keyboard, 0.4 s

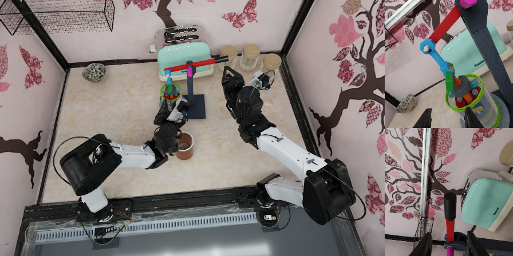R 117 612 525, -21 3 98, 22 98 2, 41. L -95 722 474, -6 1 100, 83 56 4, 35. Camera 915, -1 89 45, 100 1 0

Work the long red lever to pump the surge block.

esc
